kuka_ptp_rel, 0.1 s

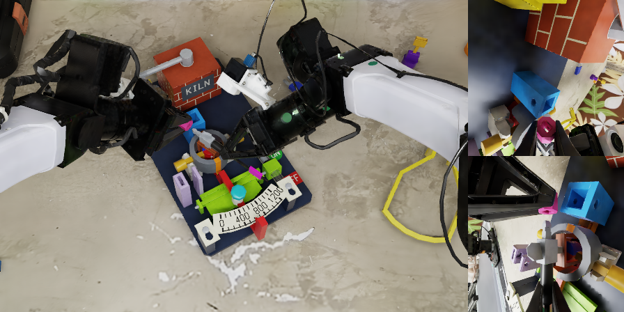R joints 25 119 87 -40 -50 -6, 341 2 87, -17 78 -60, 55 -44 -71, 11. L joints -21 103 63 -10 26 -75, 392 77 90, 37 -62 -69, 54 -46 70, 18. Camera 11 17 709, 46 -3 -89, -3 -100 2

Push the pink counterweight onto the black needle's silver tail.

R: GRIP(0.0)
L: GRIP(0.0)
